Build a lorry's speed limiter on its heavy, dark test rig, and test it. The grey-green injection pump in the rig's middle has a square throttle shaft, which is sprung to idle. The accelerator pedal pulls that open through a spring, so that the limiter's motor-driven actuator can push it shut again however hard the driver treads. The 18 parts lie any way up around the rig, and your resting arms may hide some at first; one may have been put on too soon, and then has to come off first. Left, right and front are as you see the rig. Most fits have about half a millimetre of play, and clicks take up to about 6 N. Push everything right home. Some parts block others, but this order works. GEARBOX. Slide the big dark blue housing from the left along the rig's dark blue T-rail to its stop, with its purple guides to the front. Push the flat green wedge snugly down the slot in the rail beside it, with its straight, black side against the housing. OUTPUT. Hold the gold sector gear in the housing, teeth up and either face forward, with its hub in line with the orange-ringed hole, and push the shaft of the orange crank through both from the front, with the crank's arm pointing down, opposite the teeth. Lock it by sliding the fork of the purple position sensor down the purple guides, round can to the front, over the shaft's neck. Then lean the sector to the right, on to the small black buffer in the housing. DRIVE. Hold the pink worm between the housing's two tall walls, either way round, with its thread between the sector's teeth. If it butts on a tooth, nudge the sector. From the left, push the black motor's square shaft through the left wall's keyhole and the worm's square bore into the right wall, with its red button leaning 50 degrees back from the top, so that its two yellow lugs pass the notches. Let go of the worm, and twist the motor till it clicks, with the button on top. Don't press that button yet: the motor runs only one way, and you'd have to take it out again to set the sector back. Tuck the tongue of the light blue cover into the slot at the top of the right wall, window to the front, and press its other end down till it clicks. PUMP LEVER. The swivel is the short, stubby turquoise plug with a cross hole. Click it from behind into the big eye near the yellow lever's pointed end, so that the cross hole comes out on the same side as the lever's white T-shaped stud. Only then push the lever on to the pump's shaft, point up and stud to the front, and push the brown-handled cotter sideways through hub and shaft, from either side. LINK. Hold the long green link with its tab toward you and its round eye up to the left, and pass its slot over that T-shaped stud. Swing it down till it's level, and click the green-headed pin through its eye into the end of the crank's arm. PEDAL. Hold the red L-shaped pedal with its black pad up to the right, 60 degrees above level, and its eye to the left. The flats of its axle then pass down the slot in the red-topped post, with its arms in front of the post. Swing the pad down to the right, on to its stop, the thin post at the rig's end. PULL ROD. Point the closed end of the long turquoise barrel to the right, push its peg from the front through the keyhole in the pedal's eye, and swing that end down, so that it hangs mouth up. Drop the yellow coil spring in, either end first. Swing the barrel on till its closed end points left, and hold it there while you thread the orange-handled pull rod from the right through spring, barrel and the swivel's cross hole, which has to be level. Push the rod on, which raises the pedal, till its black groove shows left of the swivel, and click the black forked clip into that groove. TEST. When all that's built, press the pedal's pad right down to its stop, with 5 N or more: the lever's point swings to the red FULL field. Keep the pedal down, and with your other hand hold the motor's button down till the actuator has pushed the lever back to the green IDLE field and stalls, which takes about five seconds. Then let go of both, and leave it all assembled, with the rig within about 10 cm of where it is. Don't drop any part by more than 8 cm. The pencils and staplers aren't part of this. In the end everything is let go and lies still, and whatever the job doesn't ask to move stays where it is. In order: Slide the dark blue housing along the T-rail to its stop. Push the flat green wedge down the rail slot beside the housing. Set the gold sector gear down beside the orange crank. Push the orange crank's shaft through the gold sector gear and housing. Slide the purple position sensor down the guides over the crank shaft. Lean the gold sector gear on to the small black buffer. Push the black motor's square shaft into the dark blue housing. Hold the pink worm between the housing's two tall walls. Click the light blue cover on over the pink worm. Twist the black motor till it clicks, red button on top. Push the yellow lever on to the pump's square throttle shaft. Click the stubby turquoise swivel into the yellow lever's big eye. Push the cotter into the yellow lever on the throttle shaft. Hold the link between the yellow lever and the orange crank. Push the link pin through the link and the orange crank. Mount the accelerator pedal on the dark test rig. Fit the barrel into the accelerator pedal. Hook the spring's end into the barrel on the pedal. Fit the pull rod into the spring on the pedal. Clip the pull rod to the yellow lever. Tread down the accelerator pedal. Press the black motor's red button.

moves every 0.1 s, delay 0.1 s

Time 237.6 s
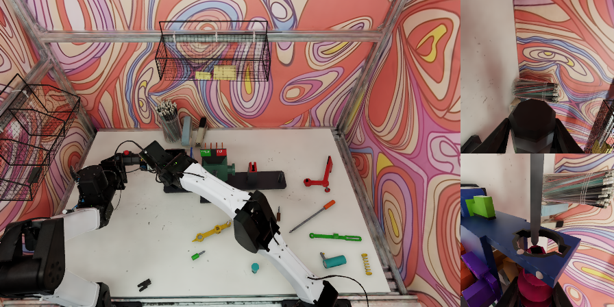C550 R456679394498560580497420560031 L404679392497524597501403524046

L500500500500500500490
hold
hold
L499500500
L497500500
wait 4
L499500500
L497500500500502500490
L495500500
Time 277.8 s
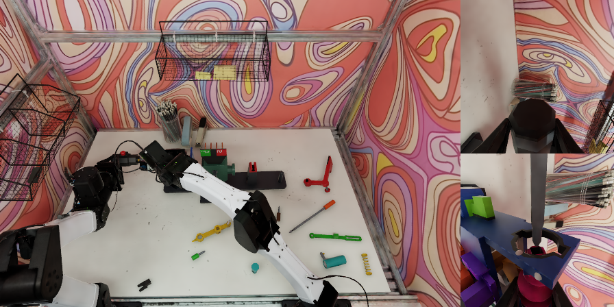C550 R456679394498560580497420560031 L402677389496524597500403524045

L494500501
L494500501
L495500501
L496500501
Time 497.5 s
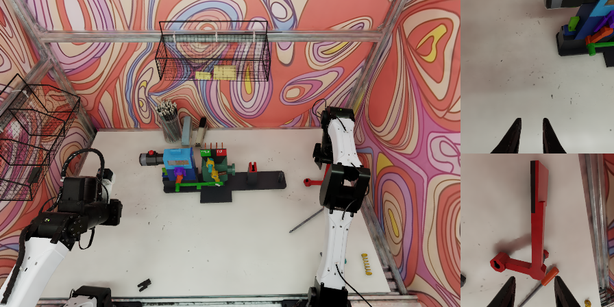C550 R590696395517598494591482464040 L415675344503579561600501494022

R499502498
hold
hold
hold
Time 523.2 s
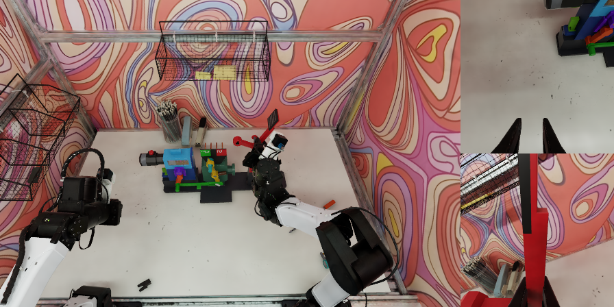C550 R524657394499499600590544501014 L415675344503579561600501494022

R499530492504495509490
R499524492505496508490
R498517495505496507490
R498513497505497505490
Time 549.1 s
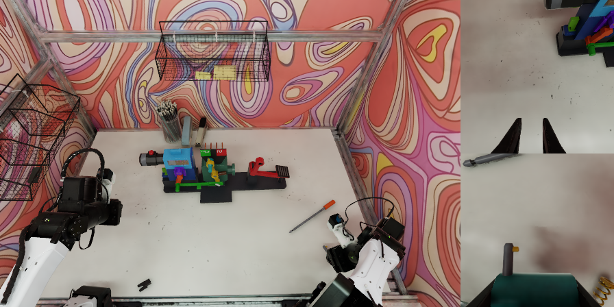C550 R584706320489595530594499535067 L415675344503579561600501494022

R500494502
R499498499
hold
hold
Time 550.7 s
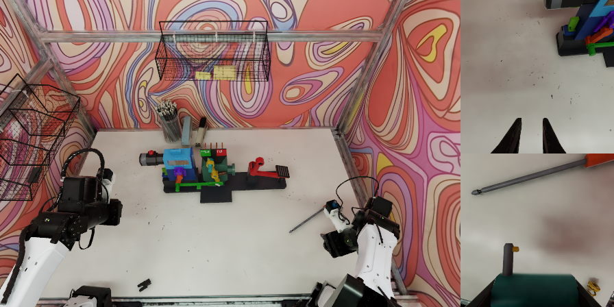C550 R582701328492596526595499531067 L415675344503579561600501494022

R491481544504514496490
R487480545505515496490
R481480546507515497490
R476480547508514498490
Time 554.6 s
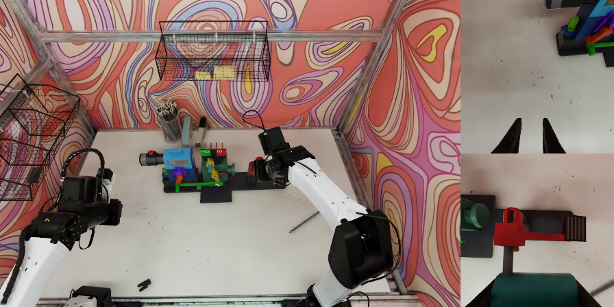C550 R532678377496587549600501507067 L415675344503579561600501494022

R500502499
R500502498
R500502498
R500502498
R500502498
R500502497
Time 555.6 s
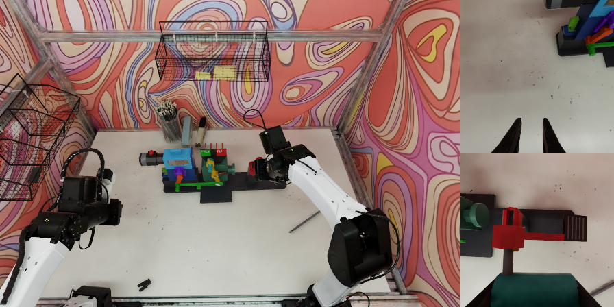C550 R532678377495588547600502507067 L415675344503579561600501494022

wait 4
R500501501
R500501502
R500500503499500500490
R499500505
R499500506
R499501506
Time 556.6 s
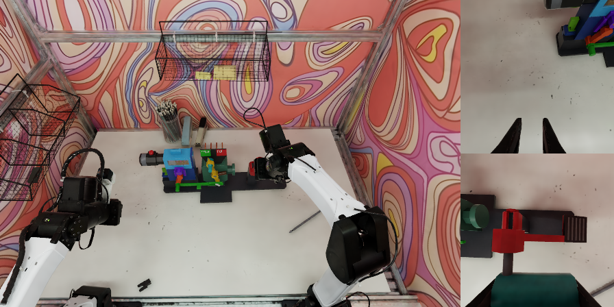C550 R532678378495588547600502507067 L415675344503579561600501494022

R499500506
R499501507
R499501509
R499501511
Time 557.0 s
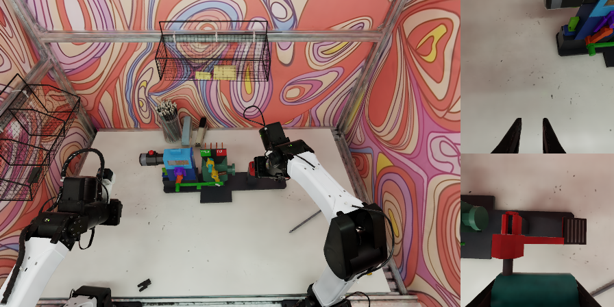C550 R532678379495589545600502507067 L415675344503579561600501494022

R498502512
R498502513503501500490
R500500500500500500490
hold
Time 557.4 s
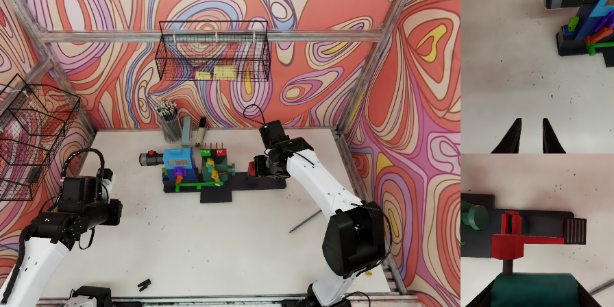C550 R532678379495590544600501508066 L415675344503579561600501494022

hold
hold
R499500500
R499500499
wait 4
R497499502503500501490
R496498504505501501490
R497499504507501501490
R498499505509502502490
R498500504509502501490
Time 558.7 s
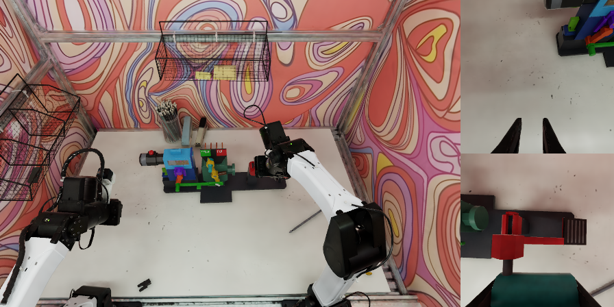C550 R532678380495589546600502508066 L415675344503579561600501494022

R498501502507502501490
R499500499505501500490
R499500497503501500490
R500500497
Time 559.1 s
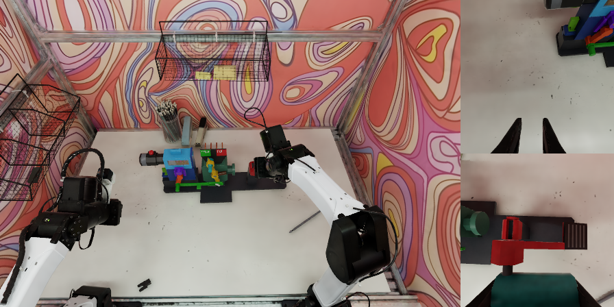C550 R532678381494586551600502507066 L415675344503579561600501494022

R501500498
R501501499
R501501501
R500501502
R500501504
R500500506
R500500507
R499500508
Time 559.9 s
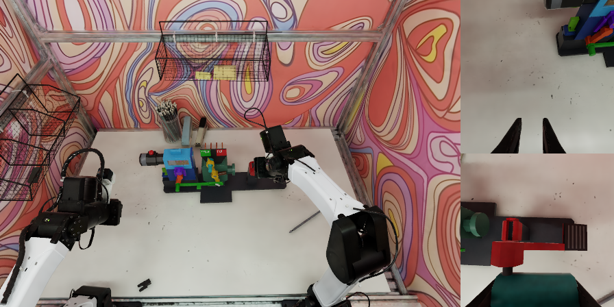C550 R532679381494586551600502507066 L415675344503579561600501494022

R499500508
R498500507
R498500505
R499500504
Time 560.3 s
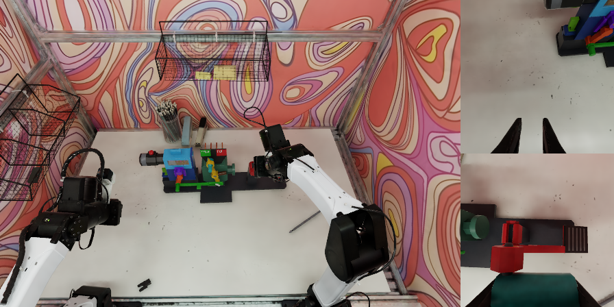C550 R532678382495586551600502507066 L415675344503579561600501494022

R499500504
R499500504
R499500504
R499501503
hold
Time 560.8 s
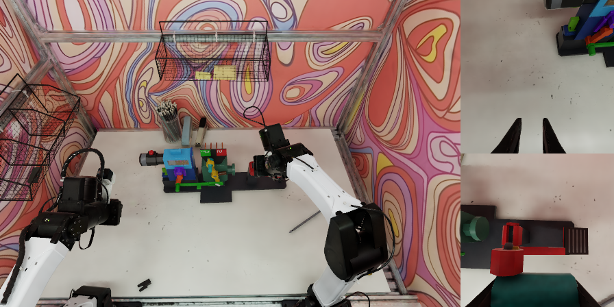C550 R532678383495586552600502507066 L415675344503579561600501494022

hold
hold
hold
hold
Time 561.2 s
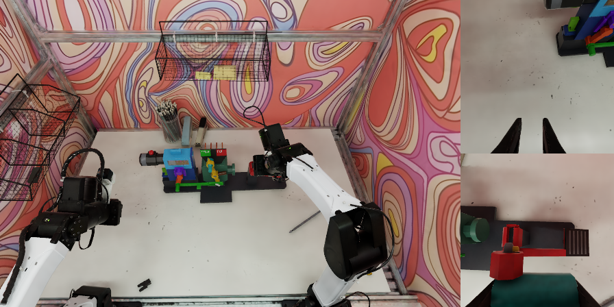C550 R531679383495585552600502507066 L415675344503579561600501494022

R498501498498499503490
R496501498497499506490
R496501498496499508490
R495501498495498510490
R494501499496498511490
R493500500497498513490
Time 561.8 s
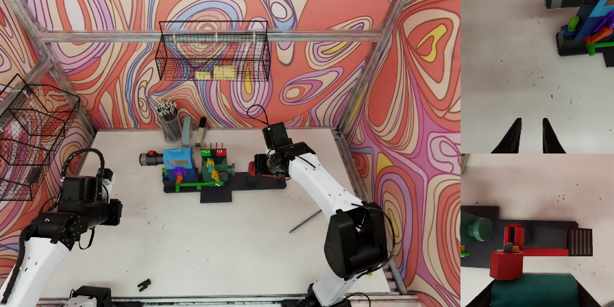C550 R531679383489586550599508507066 L415675344503579561600501494022

R492500500498498514490
R491500501499498516490
R490500501500498517490
R490499501501497518490
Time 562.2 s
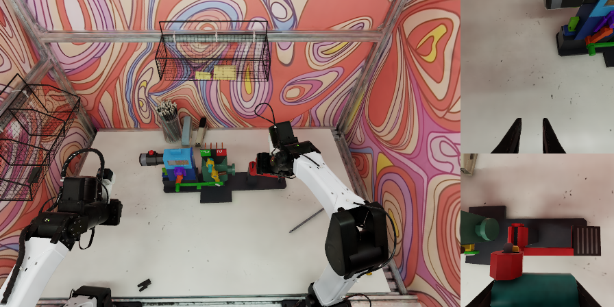C550 R531679383480586547598520506066 L415675344503579561600501494022

R490499501502497519490
R489498501502497520490
R489498501503496521490
R489497501503496521490
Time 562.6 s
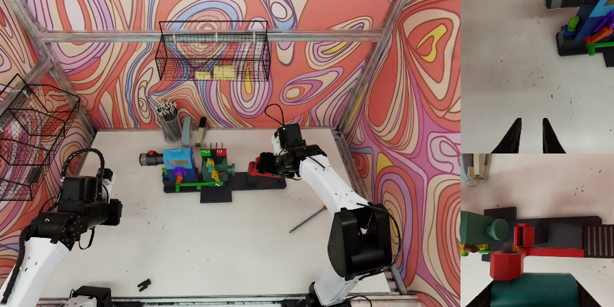C550 R531680383467582546594535505066 L415675344503579561600501494022

R489496501503496521490
R489496501503497520490
R489495501503497520490
R490495501504497520490
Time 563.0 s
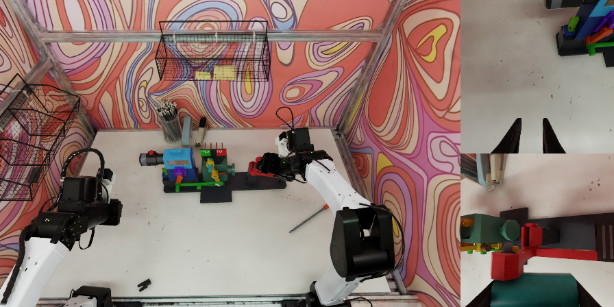C550 R530681383452575545586552504066 L415675344503579561600501494022

R490494501504496520490
R490494501504496520490
R490493501504497519490
R491493501504497520490
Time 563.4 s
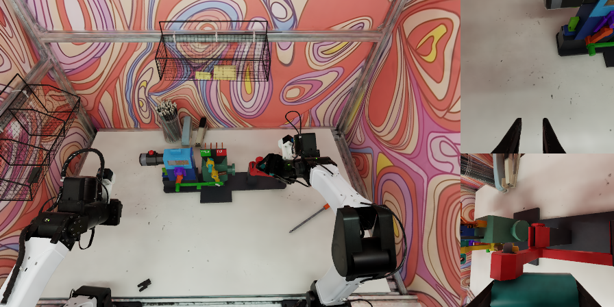C550 R529682383440566545575566504066 L415675344503579561600501494022

R491492501504497520490
R491492501504497519490
R491491501503497519490
R492491501504497519490
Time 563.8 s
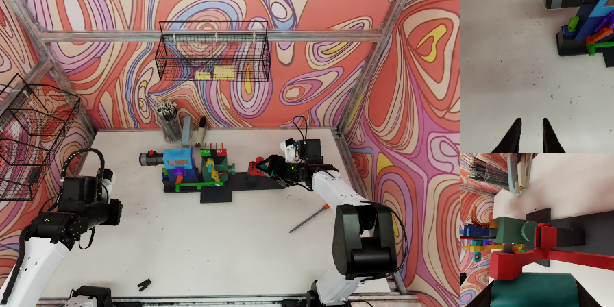C550 R528682383429555545563578504067 L415675344503579561600501494022

R493491501504497519490
R493491501504498518490
R493490501504498517490
R494490502504498516490
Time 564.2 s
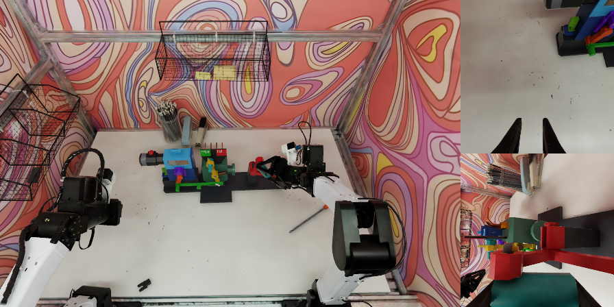C550 R527682383422544544551586504067 L415675344503579561600501494022

R495490502504498515490
R496490502504499515490
R496490502505499514490
R497490501505499513490
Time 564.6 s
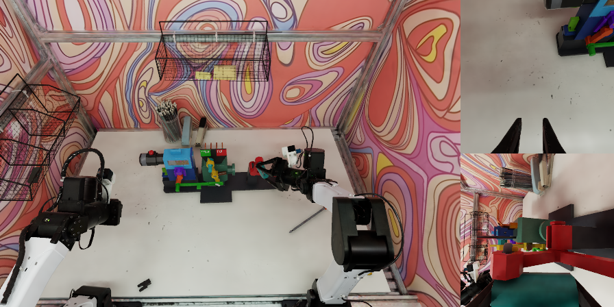C550 R525682383416531544536593503067 L415675344503579561600501494022

R497489501505499512490
R498490501505500512490
R498489501506500511490
R498489501506500511490
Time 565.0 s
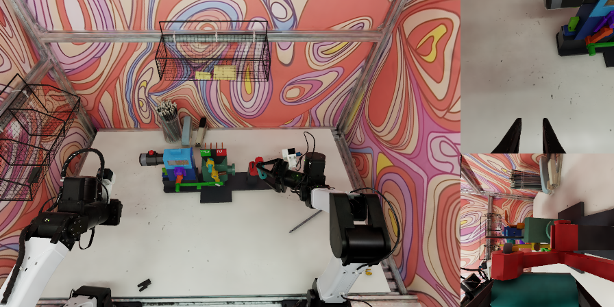C550 R524682383412520543524597502067 L415675344503579561600501494022

R498490500505500511490
R498490500505500510490
R498496499502501508490
R498502499500501506490
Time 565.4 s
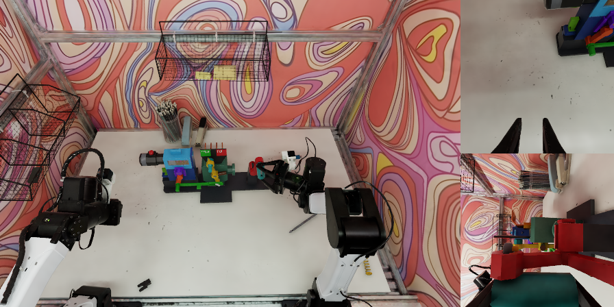C550 R524682383410511543513599502067 L415675344503579561600501494022

R499502499500501504490
hold
hold
hold
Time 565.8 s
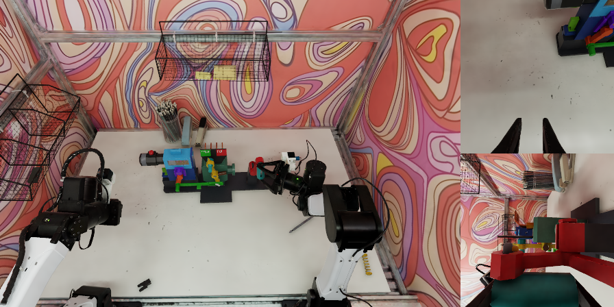C550 R524682383410507543508600501067 L415675344503579561600501494022

hold
hold
hold
hold
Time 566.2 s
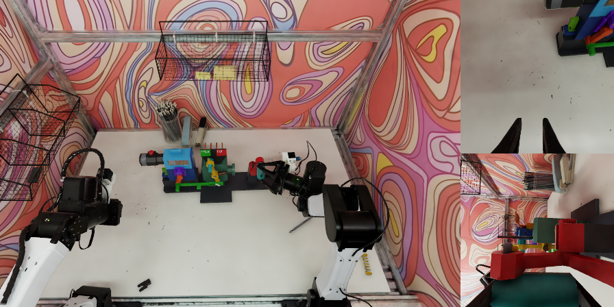C550 R524683383410507544508600502066 L415675344503579561600501494022

hold
hold
R500500500500500500520
R501500500500500500520
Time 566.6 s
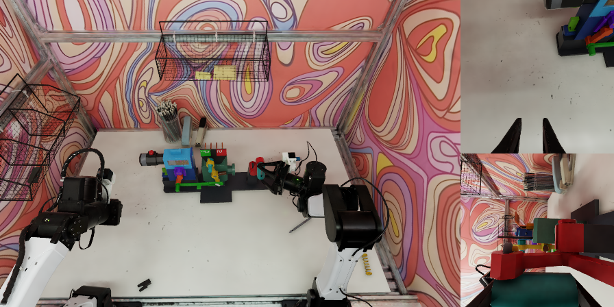C550 R524683383411506544508600502069 L415675344503579561600501494022

R501500499500500500514
R500500498
R505500494500498500500
R511499491
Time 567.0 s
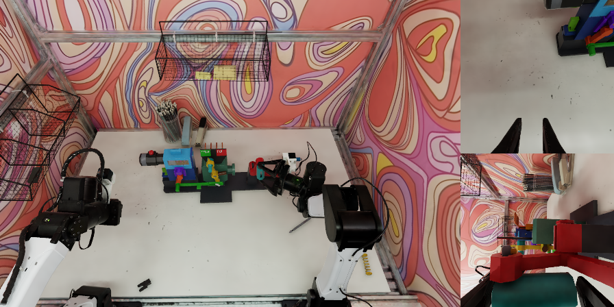C550 R524683383411507545509600502085 L415675344503579561600501494022

R516498488
R520496486501497500500
R519491487502497500500
R517488488503498500500
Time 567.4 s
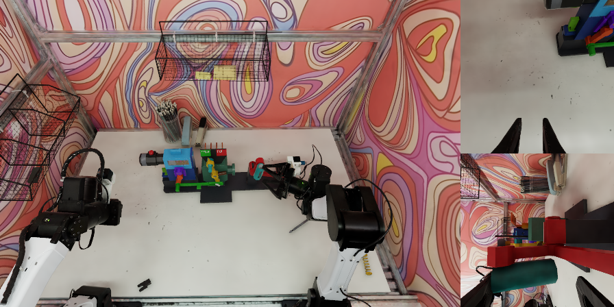C550 R529685381412508546508600499085 L415675344503579561600501494022

R510488490503497500500
R504490491502497500500
R500491493502496500500
R499491493502497500500
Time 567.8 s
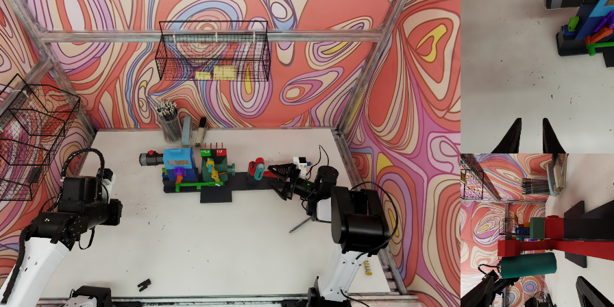C550 R533684380412507547508600500085 L415675344503579561600501494022

R499491494502497500500
R500491494502497500500
R500492496502497500500
R500495498
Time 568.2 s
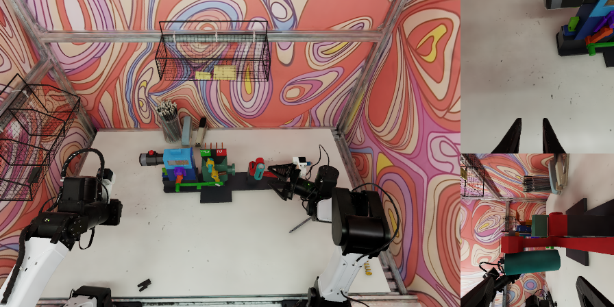C550 R533683379411507545508600501085 L415675344503579561600501494022

hold
hold
R501498501
R501498502
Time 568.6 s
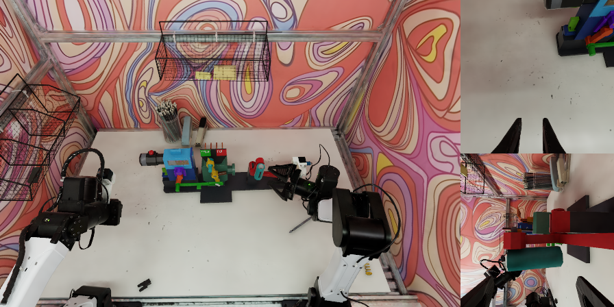C550 R532683378410507544508600501085 L415675344503579561600501494022

R501498502
R500498502
R500498502
R500498502
R500498502
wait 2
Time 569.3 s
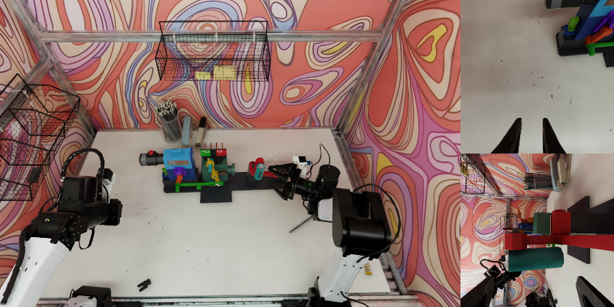C550 R533682378410506544508600501085 L415675344503579561600501494022

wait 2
R504512486493499499500
R509524471486497498500
R517526444479495493500
R522527421472493489500
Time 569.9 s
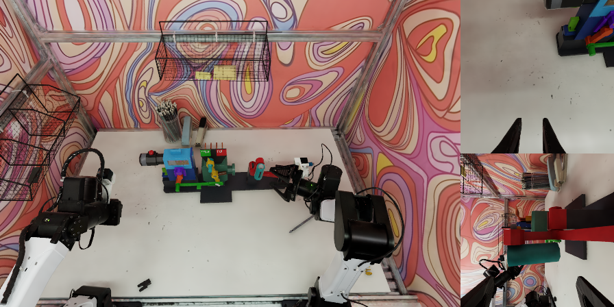C550 R535683376411510544511599498085 L415675344503579561600501494022

R533520412472485476491
R545513406471476464491
R568515410470475450488
R589518410468473436492
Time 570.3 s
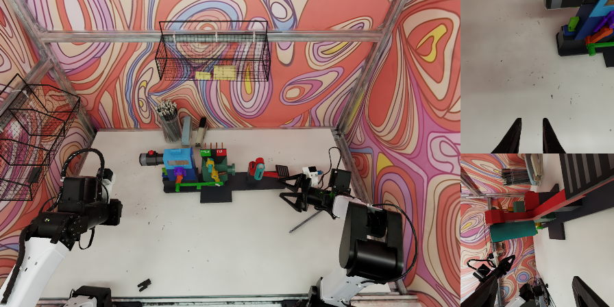C550 R543687368413527542524596488075 L415675344503579561600501494022

R603519402463470428488
R611521394457468424492
R612522387450468424488
R604522387447470429492
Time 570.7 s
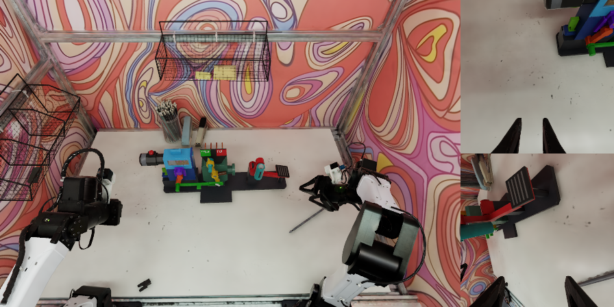C550 R568689362441573534571567479060 L415675344503579561600501494022

R585522399450476440482
R573519417456482447486
R562515437467486457493
R552515448474490465500
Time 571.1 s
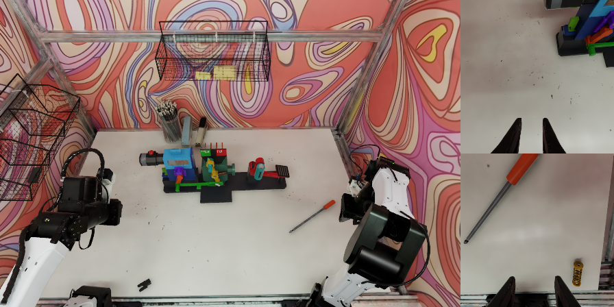C550 R593694342490599497598509480041 L415675344503579561600501494022

R536519460482493478500
R524522469487496487500
R513521474490498495500
R504519477491500500500
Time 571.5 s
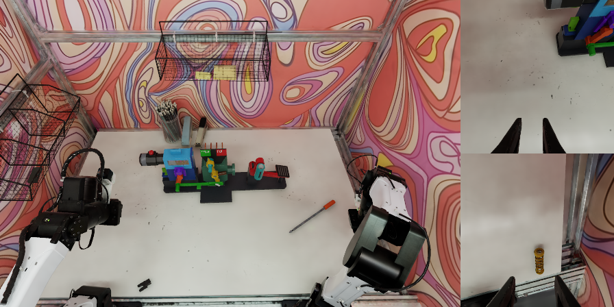C550 R606699331518596481597479489041 L415675344503579561600501494022

R499513481493500502500
R497510484493500502500
R495508485493500502500
R494507485493500503500
